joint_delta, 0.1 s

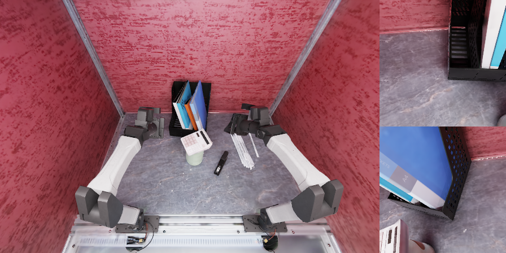R joints 14 85 79 -31 -15 19, 386 -154 247, 69 44 -58, 22 -89 -41, 51. L joints -12 83 79 -39 -4 -5, 377 231 233, 73 -9 -67, -10 -99 1, 58. Camera -103 61 880, 63 -1 -77, 0 -100 1

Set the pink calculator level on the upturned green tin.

R501504505499499500501 L500500500500500500499
